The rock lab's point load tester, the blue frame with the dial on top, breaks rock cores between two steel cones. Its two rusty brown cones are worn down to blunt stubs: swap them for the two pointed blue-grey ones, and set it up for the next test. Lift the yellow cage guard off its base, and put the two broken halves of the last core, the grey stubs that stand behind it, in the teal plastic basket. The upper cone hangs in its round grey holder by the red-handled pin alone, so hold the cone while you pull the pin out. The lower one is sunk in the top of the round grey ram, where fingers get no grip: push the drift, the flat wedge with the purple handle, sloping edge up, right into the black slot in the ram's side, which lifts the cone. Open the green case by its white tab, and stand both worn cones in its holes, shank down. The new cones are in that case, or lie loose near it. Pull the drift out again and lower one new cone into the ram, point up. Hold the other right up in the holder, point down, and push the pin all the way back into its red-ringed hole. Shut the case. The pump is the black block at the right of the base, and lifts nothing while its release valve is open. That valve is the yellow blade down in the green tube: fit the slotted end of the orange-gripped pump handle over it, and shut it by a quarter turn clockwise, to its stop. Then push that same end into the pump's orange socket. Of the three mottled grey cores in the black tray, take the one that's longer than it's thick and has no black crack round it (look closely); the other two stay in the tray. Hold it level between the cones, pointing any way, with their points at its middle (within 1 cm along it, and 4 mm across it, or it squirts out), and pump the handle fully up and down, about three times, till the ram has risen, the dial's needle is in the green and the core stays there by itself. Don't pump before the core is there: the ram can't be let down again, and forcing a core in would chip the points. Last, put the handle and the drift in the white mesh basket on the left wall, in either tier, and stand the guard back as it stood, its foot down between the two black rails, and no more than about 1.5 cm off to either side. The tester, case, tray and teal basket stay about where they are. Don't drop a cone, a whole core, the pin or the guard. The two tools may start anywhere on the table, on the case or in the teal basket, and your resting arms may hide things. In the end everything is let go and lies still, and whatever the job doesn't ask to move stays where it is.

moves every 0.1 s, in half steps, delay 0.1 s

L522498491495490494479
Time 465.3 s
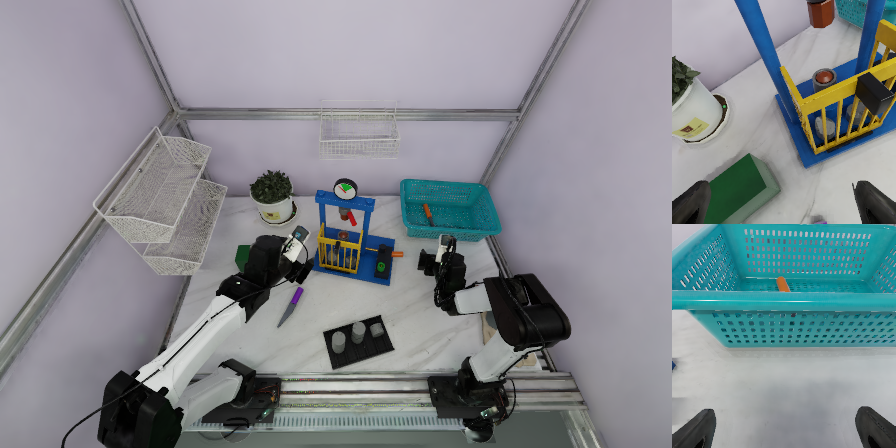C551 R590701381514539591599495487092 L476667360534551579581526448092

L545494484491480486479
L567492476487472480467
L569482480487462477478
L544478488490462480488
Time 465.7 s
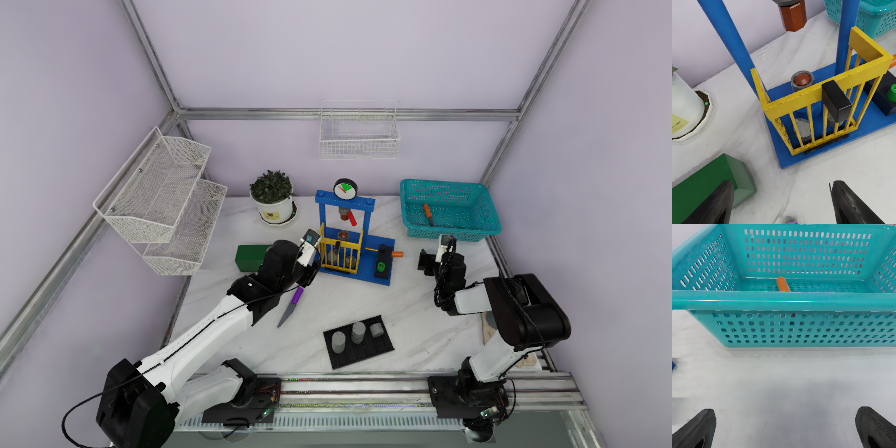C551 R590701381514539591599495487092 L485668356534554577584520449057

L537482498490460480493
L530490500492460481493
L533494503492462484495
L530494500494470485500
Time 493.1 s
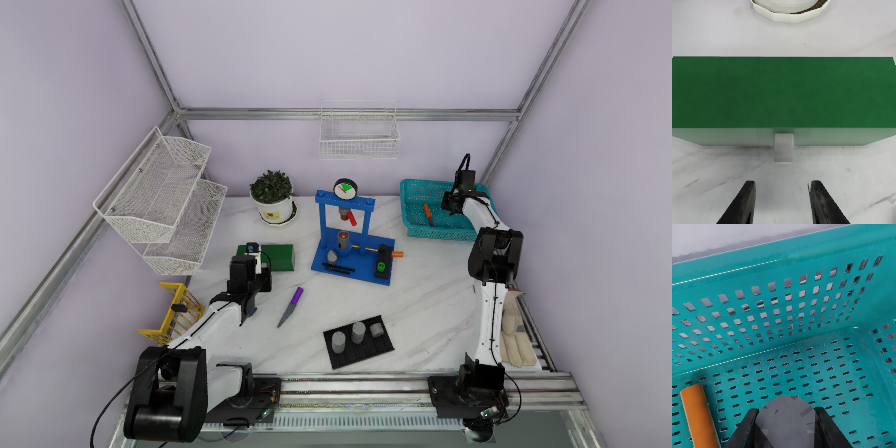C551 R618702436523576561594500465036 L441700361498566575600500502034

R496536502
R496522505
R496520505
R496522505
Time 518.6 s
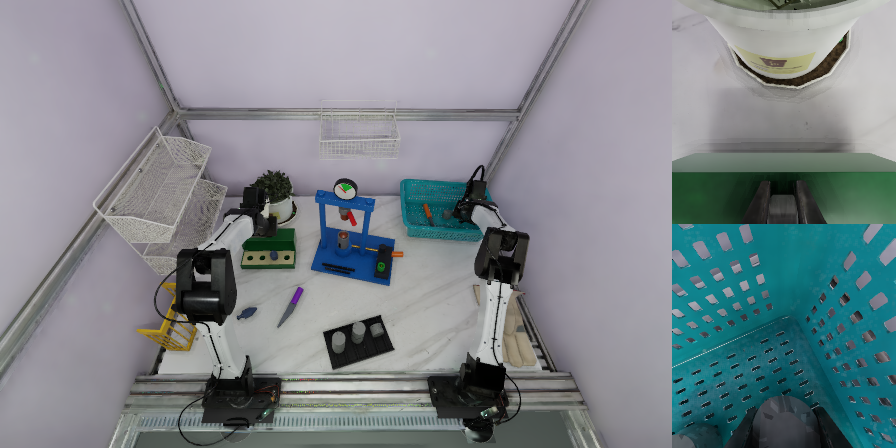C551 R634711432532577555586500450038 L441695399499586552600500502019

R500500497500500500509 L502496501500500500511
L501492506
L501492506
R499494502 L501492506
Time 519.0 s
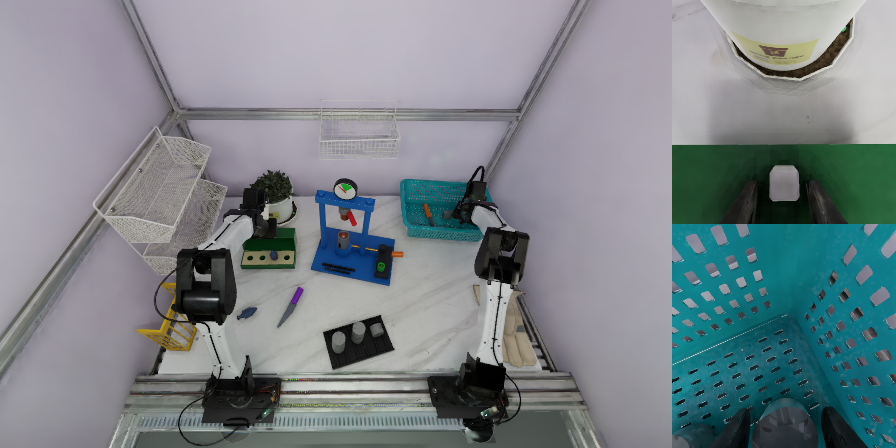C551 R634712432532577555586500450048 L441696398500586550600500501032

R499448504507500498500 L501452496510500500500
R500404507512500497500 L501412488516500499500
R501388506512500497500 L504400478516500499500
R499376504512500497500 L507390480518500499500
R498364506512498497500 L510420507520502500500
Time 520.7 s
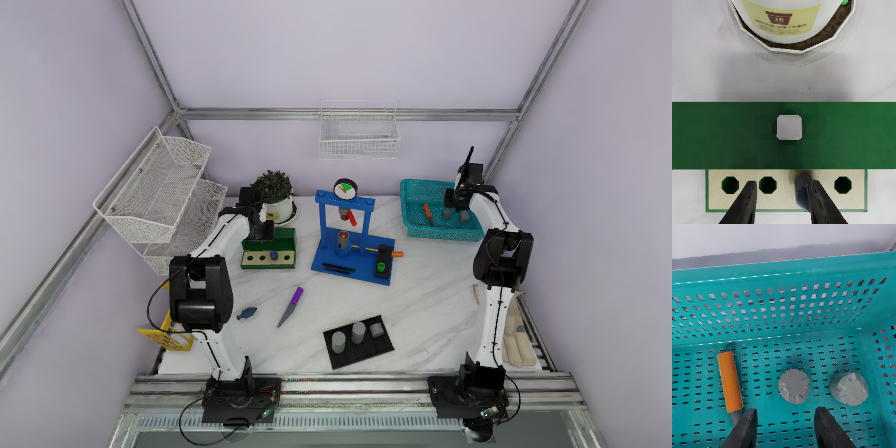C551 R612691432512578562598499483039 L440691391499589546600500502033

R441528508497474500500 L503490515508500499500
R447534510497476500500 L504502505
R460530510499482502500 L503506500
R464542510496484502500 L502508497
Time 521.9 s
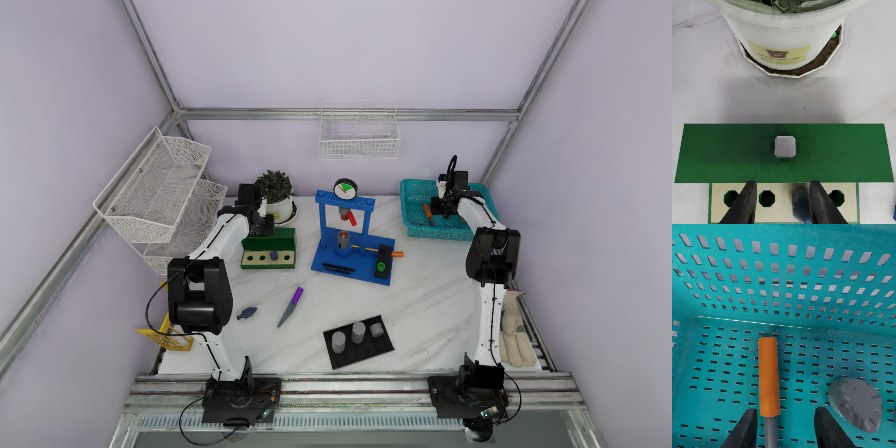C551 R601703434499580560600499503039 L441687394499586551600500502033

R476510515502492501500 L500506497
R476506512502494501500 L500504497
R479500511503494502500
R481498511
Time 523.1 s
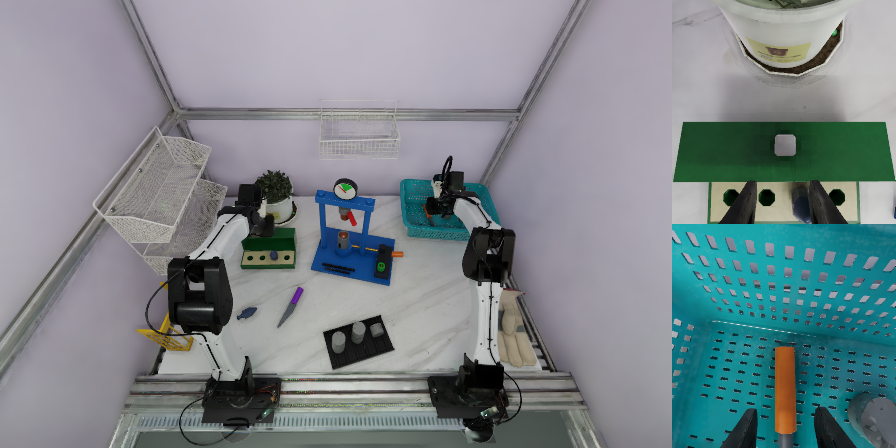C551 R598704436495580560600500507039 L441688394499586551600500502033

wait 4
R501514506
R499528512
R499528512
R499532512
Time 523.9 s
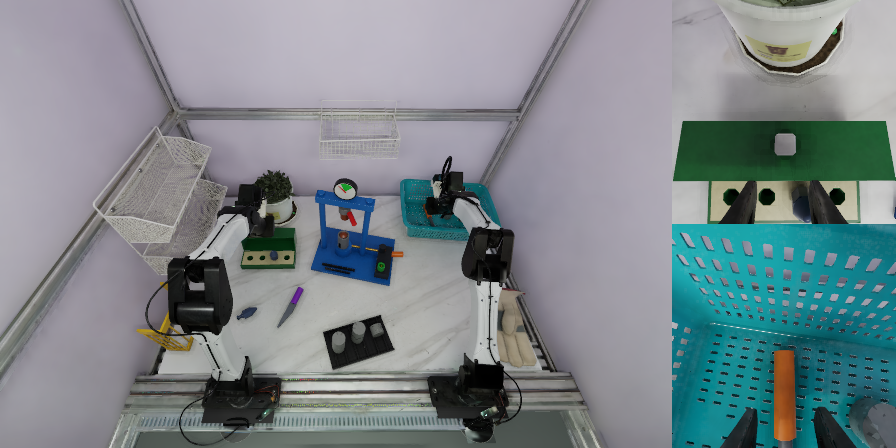C551 R598706437495580560600500507039 L441688394499586551600500502033

R499524512
R498518516
R496510512
R497510510
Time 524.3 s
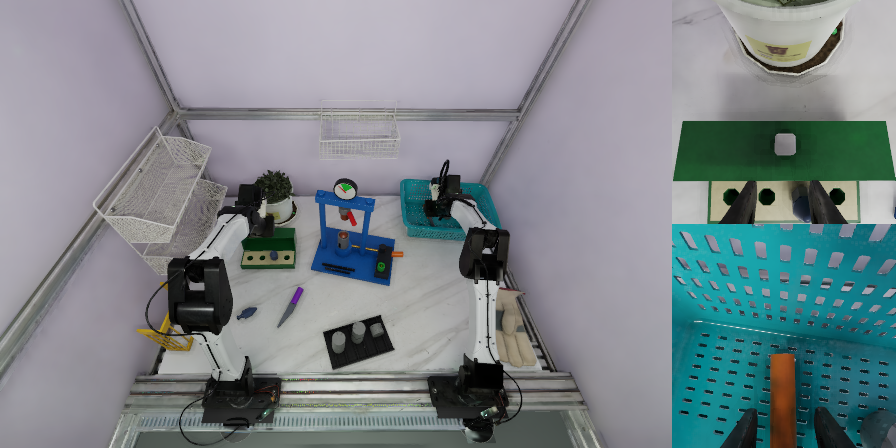C551 R598711439495580560600500507039 L441688394499586551600500502033

R496510509
R494512511
R494516511
R494518511
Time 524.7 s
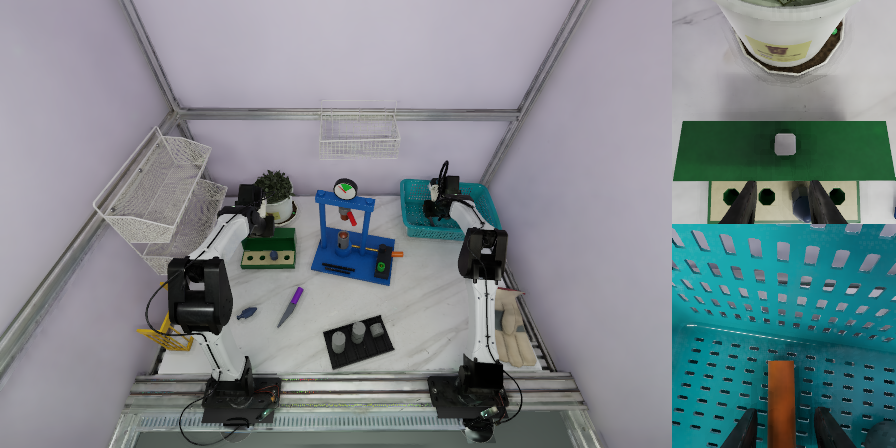C551 R598713440495580560600500507039 L441688394499586551600500502033

R493512510
R494504505
R493500502
R495498504
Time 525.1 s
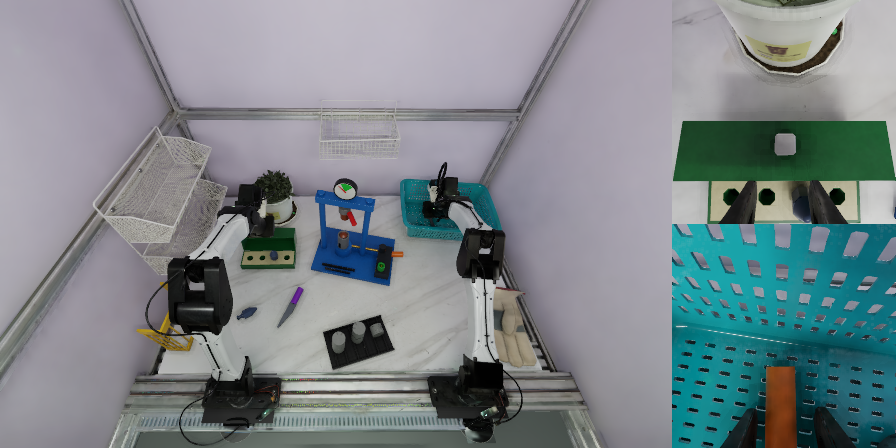C551 R598715441495580560600500507039 L441688394499586551600500502033

R493498502
R493498502
R496498502
hold
hold
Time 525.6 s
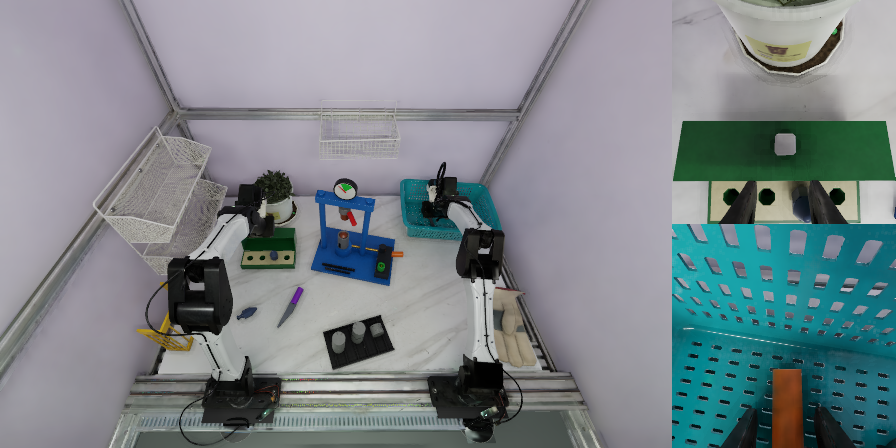C551 R597715441495580560600500508039 L441688394499586551600500502033

hold
hold
R501500498500500500462
R501500498500500500462
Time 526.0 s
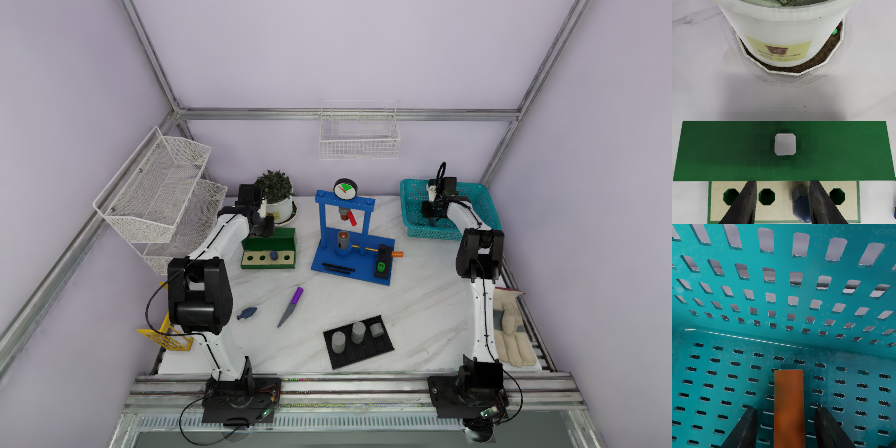C551 R597715441495580560600500508039 L441688394499586551600500502033

R501500498498500499484
R501500498498500499483
R501500498500500500483
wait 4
R502452501506500499490 L519476485504504485500
R500404503511500499490 L538448471508508470500
R504384498511500499490 L561448453508510460500
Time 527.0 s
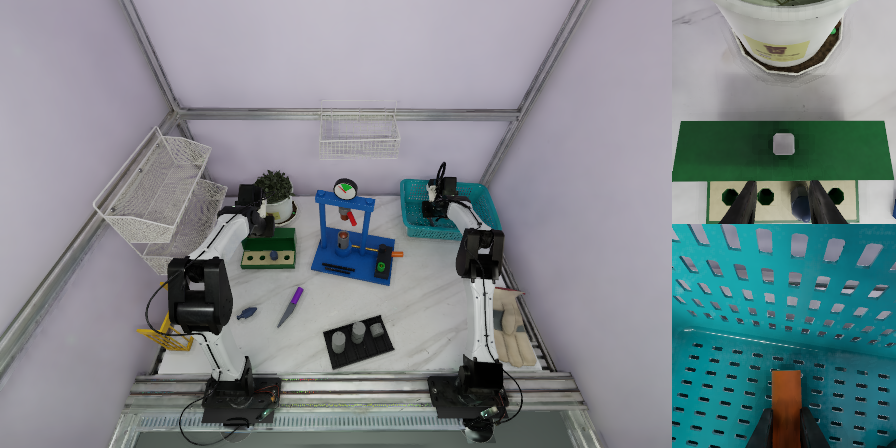C551 R597715441495580560600500508018 L442688393502586550600498501033

R505364494511500499490 L578446444506512456500
R507364498513500500490 L571458454504510462500
R498368493513500500490 L574472453501510463500
R490380487508500499490 L583480448498510463500
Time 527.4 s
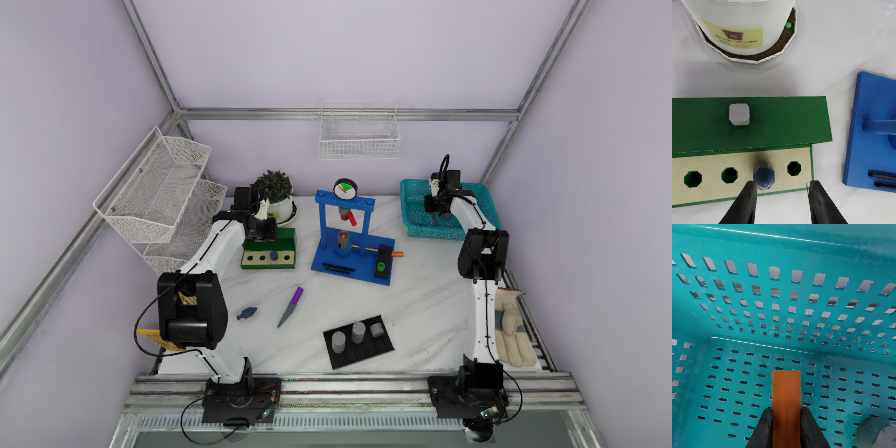C551 R597704441495578562600500508018 L450683387519584551598480497033

R486390482 L584478443499510462500
R477382477504500501490 L586466447502510461500
R465374470505500504490 L585460452505508461500
R454368465506500505490 L588460451505508461500
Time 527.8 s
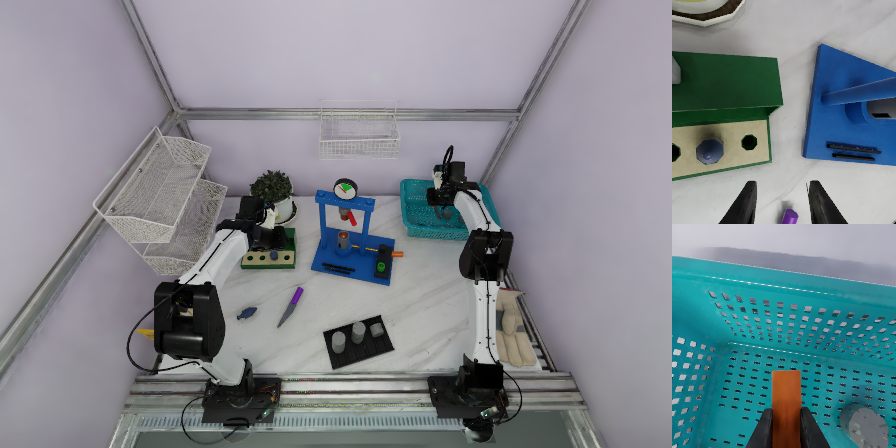C551 R596694439495578562600500508018 L461683377534582546593465494033

R463386472506500505490 L566466467506506469500
R464390468506502505490 L564466469506506472500
R464396462505504506490 L568466467506506469500
R458394453503504510490 L581466454506508466500
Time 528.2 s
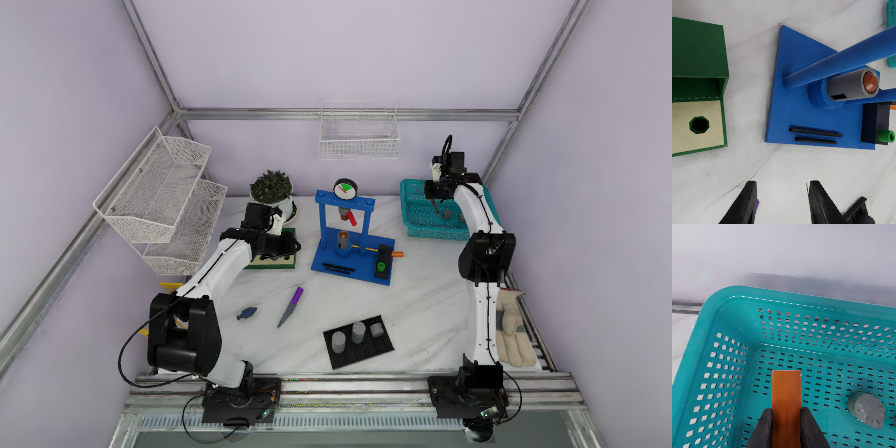C551 R590683436493577563600502508018 L471682371546577543587452492033

R465406460505502506490 L563464467506506472500
R461406455506502509490 L562460469508504470500
R458406450507504510490 L566460467506504469500
R451408439505504514490 L579464452504508465500
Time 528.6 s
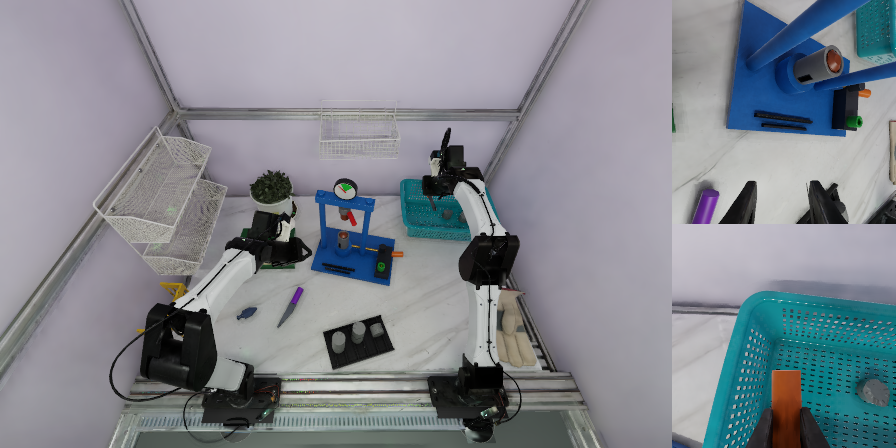C551 R584673432491577563600505507018 L480681364556572541581442491033

R459426451504504511490 L561464466506506472500
R458430450505504514490 L560462471508506470500
R455438443503504515490 L564460469507506468500
R448438433504504518490 L578460454505508464500
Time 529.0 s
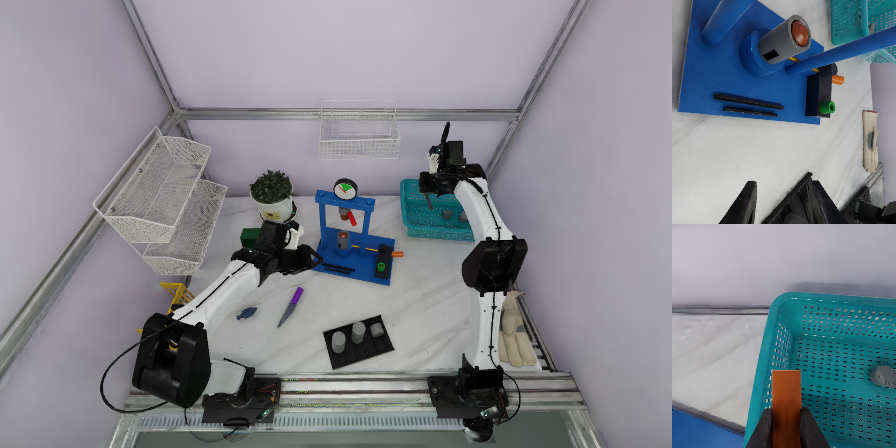C551 R577665425488576564599511506018 L489680358565566538574433490033

R459436451507504513490 L560460468506506469500
R455430453512504517490 L558454471507504468500
R453432449513506520490 L563454470508504463500
R446442436509506522490 L574454456506508459500
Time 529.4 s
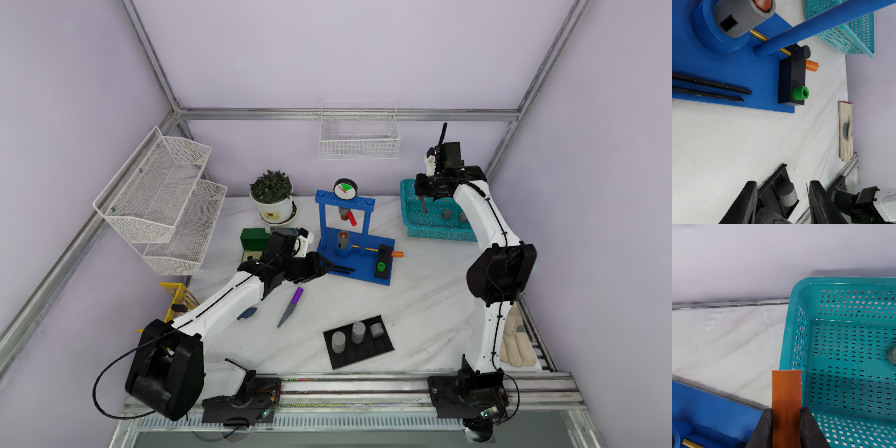C551 R571661416485576563599517503018 L498679351573558535565424490033

R455442453511504519490 L557456468506508466500
R454440455513504520490 L553450477507506465500
R455448448512506524490 L553448477509506462500
R446454433509506527490 L562452462507508458500
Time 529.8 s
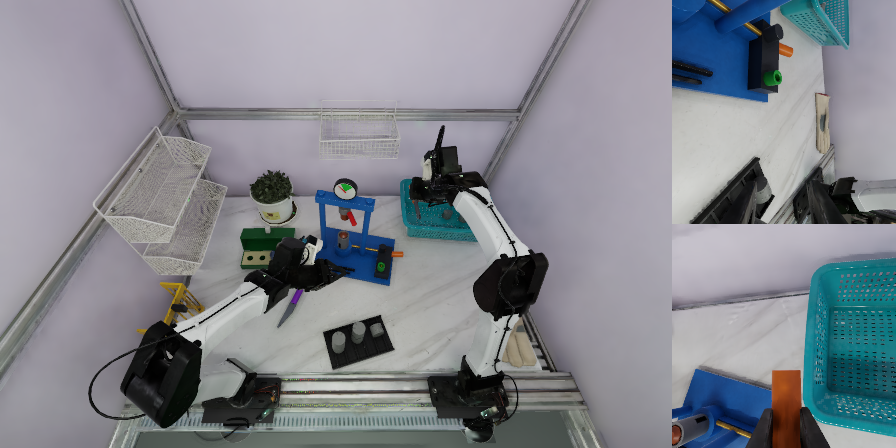C551 R564657409481574564597523502018 L506678346580550532555417490033

R455454450511504521490 L548454471507506465500
R454450452515506524490 L545458481506506466500
R455456450514508528490 L544466488504506465500
R448468433511508531490 L550488481497508465500
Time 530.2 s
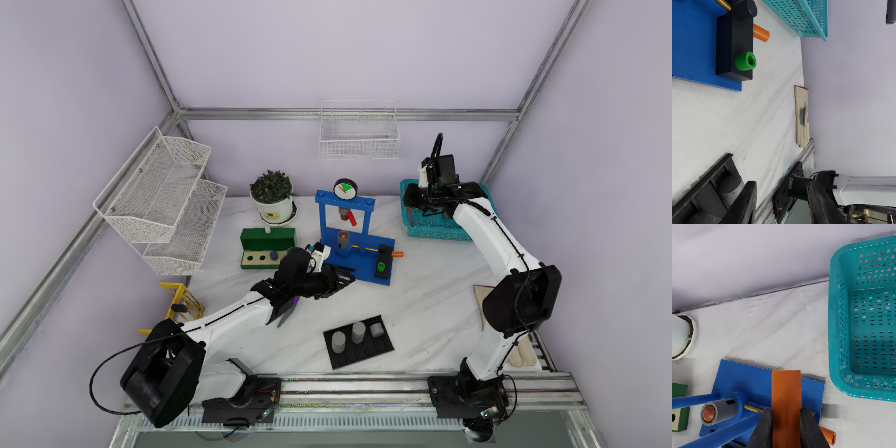C551 R557656399475571565594533499018 L514677341588538529542410490033

R458462453512506524490 L538492484498508473500
R460460454514506528490 L524476491503504480500
R459466451516508532490 L513458500509502482500
R451482432512510537490 L511460499511502486500
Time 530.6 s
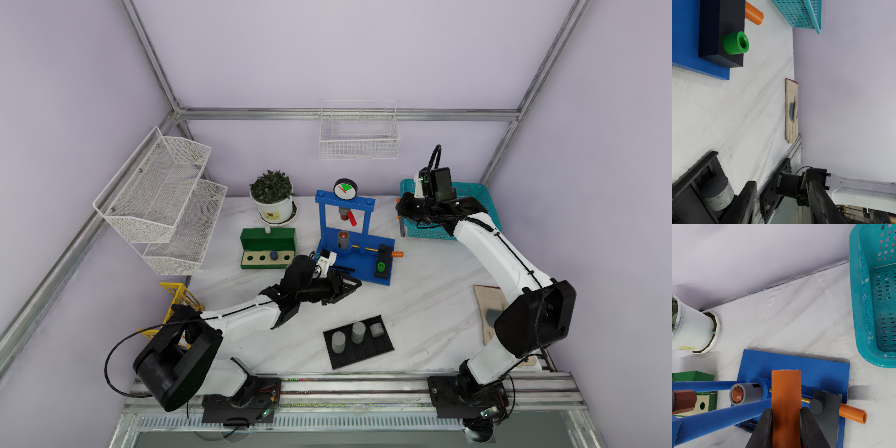C551 R550656390469568567590544497018 L518680339591533526535406495033

R446482429512510540490 L508468496509504489500
R449478435516512542490 L506472495509504492500
R459480446516514542490 L504478495508504493500
R463490446516516545490 L504482495506502495500
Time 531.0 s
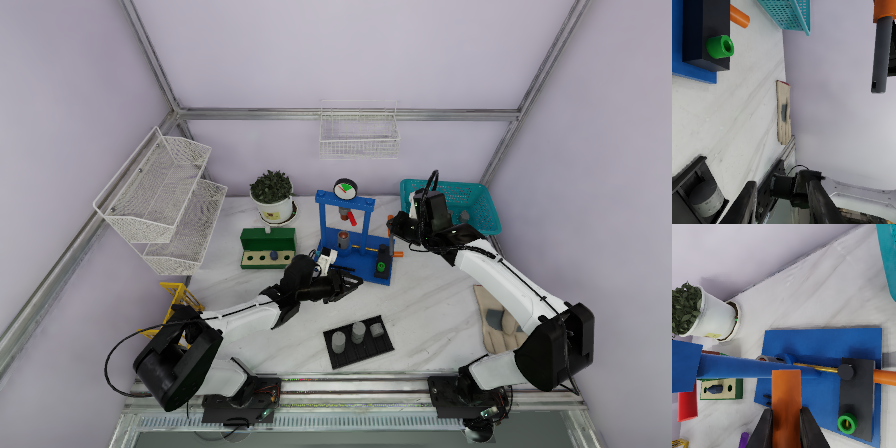C551 R541660376461562568582557495018 L519677339592529526532405493033

R465494448516516548490 L501488496505502496500
R472492458517516543490 L500494497
R474492462518516546490
R477494465519518550490
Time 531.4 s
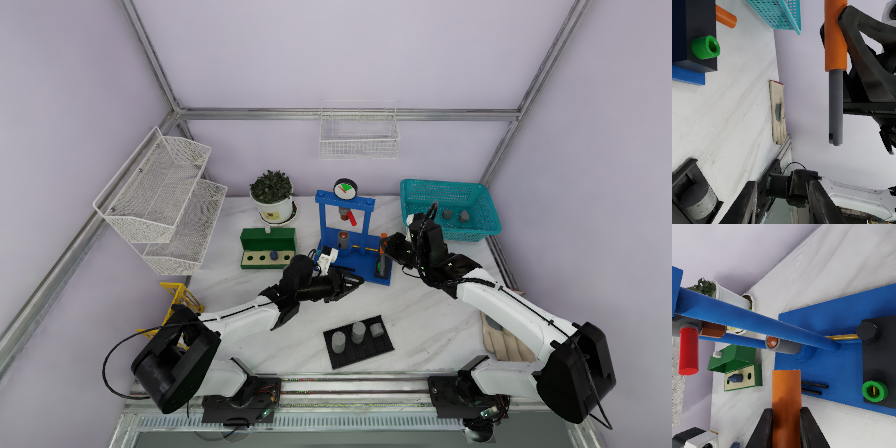C551 R537666366455556570572569491018 L519675338593526526529405490033

R482492471517516543490 L499504502
R487490477517516543490 L499504502
R491482488518516542490
R495486486517514541490 L499504502
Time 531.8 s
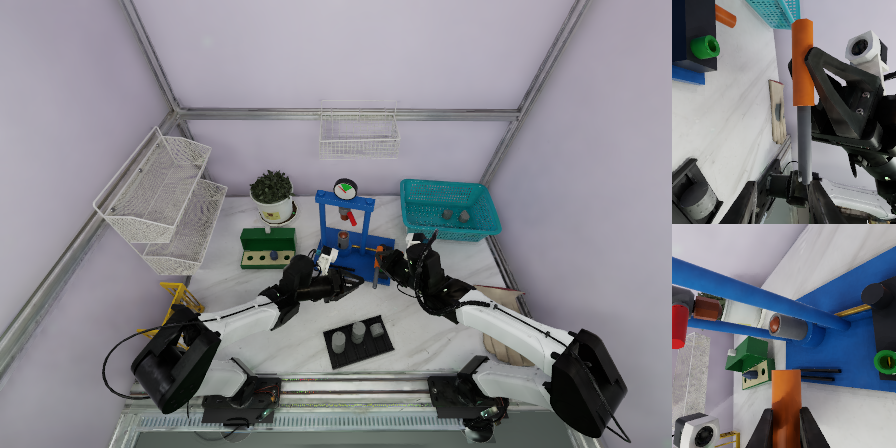C551 R533674358450545574557581488018 L519675338593526526529405490033

R496484489516512535490
R495470496515510529490 L499504502
R495468504514508521490
R497472508510506513490
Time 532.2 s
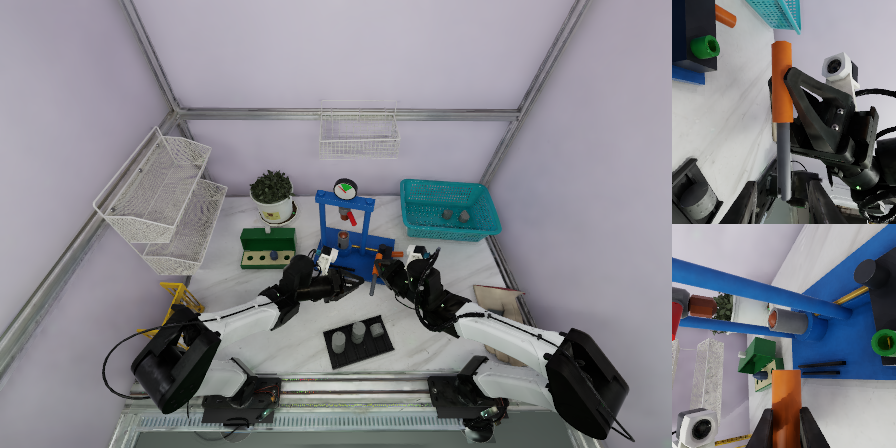C551 R532678356449538577546588487018 L519675338593526526529405490033

R500486507508504506490
R499500504503502502490
R499508504
R500512503500502500490
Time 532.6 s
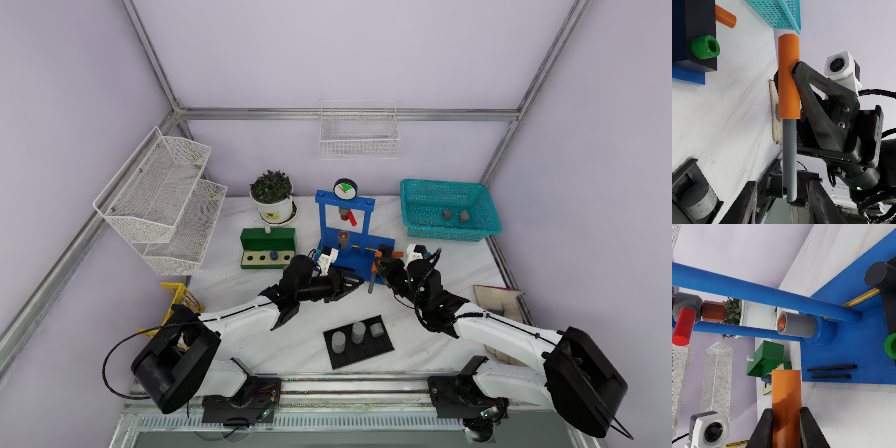C551 R532677357449535578544589488018 L519675338593526525529405490033

R500506503
hold
R500494503
R502492501
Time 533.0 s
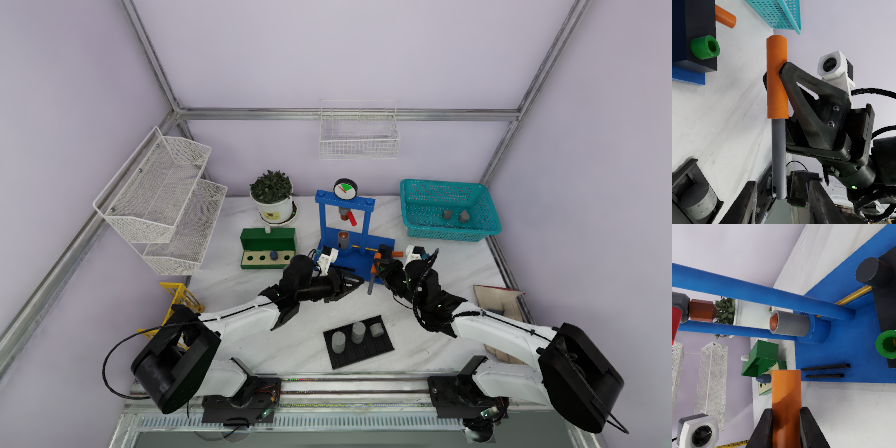C551 R532679357449537578544589487018 L519675338593526525529405489033

R502492501
R502494501
R502494501
R500494500
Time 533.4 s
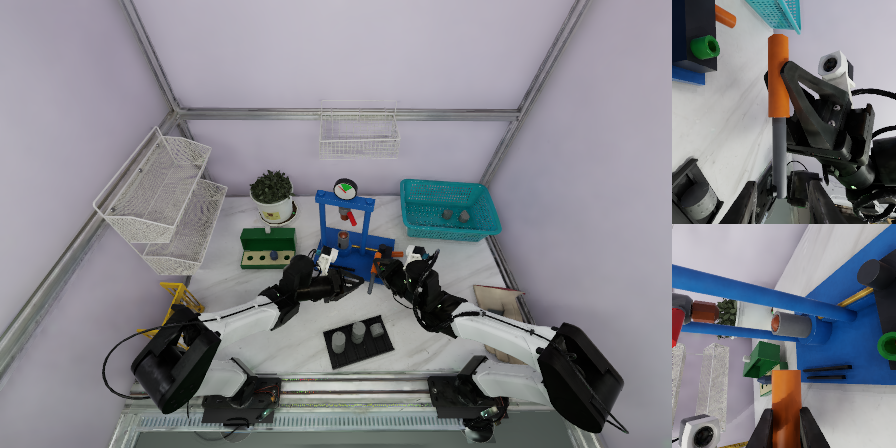C551 R532678357449536578544589487018 L519675338593526525529405489033

R500496500
hold
hold
L513506503
L528512506
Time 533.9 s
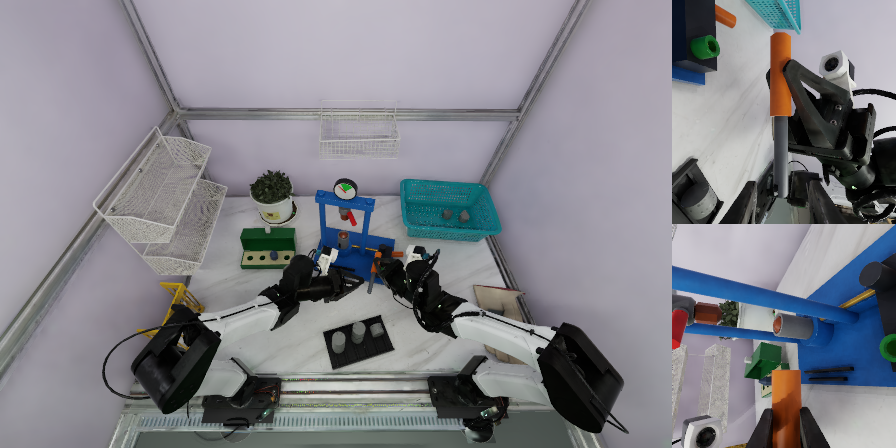C551 R532678357449535579543589488018 L519675338593526525529405490033

L527508508
L530494513505500496500
L531476519510498490500
L534472521513498490500
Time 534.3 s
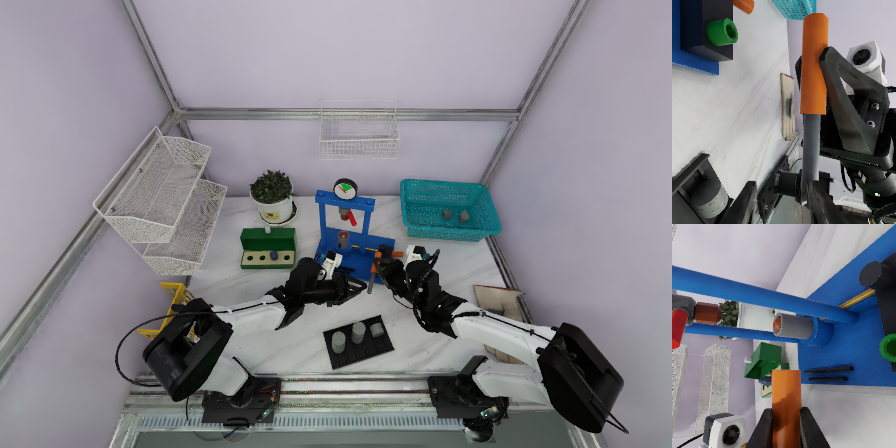C551 R532678357449535579543589488018 L522682337592531523533406493033

L528468519510498490500
R496494499 L531466516510498490500
R494492498 L532466514510500490500
R494492498 L534470511507500490500
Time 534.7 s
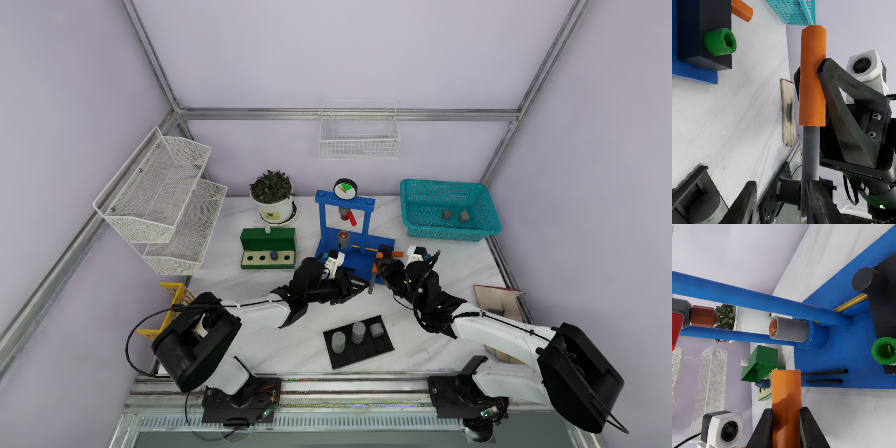C551 R533679357452536580545588487018 L524682340592530525533406491033

R491492498 L537472508507502490500
R491488498 L538472504506504492500
R490486500502496504490 L534472501506506492500
R492486501504496505490 L527478498502504494500
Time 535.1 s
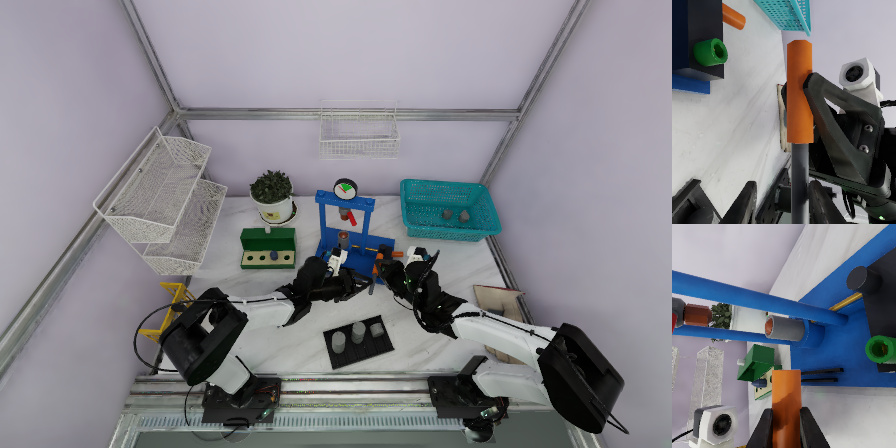C551 R533679357451537579545588487018 L527682341592528526531406489033

R499492504 L515480504502500494500
R502492507 L511482506
R505496506 L511482506
R505498506 L511484506
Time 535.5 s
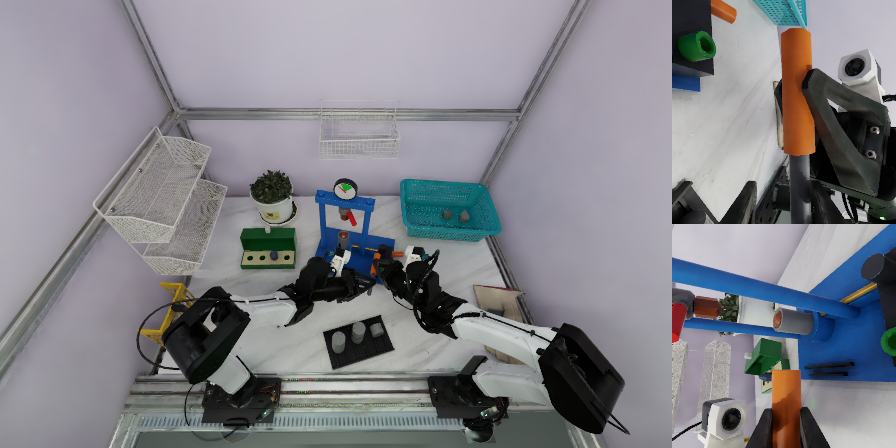C551 R531678356448535578543589488018 L528681340593527525530405488033

R505500506 L508484506
R506502505 L505486506
R506506502 L504488505
R504508501 L502492504
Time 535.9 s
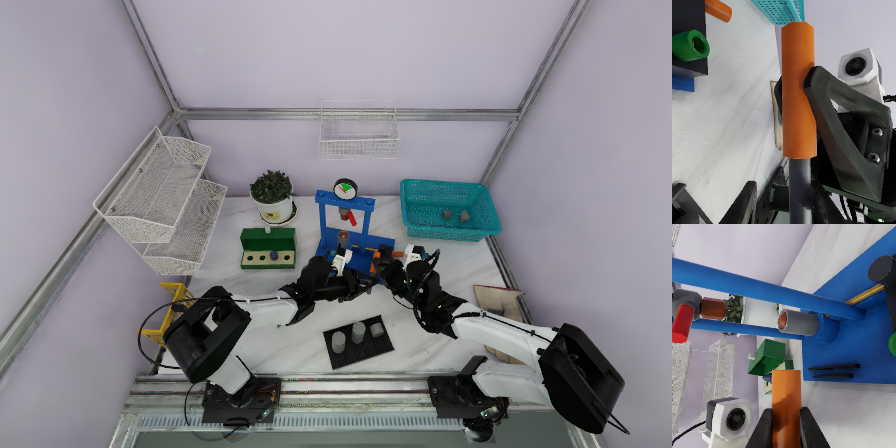C551 R531677357447534578542590490018 L529680340593526525529405489033

R504508501 L502494501
R504508501 L502496501
R504508501
R503508500
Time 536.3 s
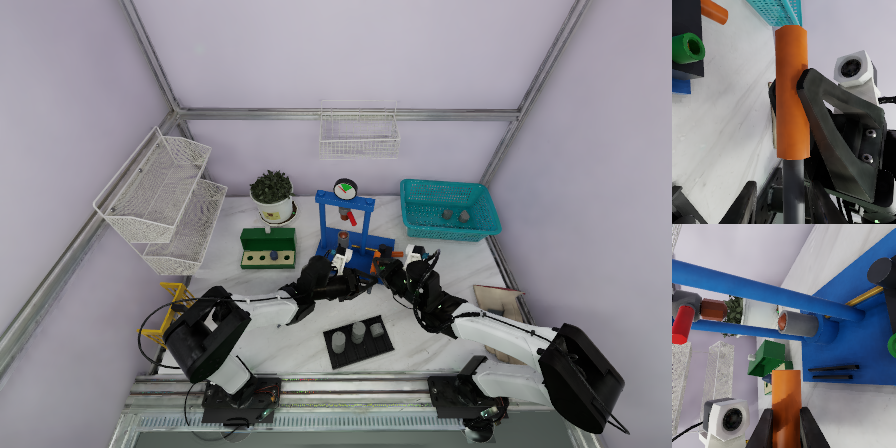C551 R531677357448534578543590490018 L530679341594525525529405488033

R503508500
R503506500
R503506500 L500500500500502500467
L500500500500502500467
